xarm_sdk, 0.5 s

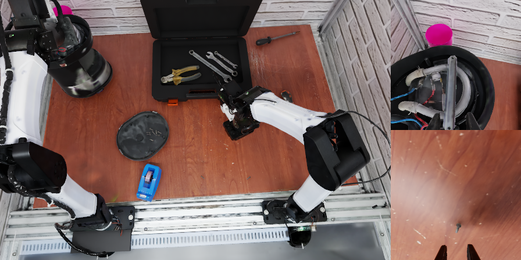R 264 -146 40, -2 0 -100, 42 -91 -1, 19. L 500 375 301, 74 20 -64, 26 -97 0, 24. Camera -21 19 856, 35 -2 -94, -4 -100 1
right.set_servo_cartesian([264.2, -145.6, 39.9, -179.6, 0.9, 24.9])
right.set_gripper_position(171)
left.set_servo_cartesian([499.6, 375.3, 301.2, -179.7, -49.9, 14.6])
left.set_gripper_position(220)

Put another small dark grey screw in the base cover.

right.set_servo_cartesian([270.2, -143.2, 20.5, -179.4, 0.3, 24.9])
right.set_gripper_position(174)
left.set_servo_cartesian([499.6, 375.3, 301.1, -179.6, -49.9, 14.5])
left.set_gripper_position(215)
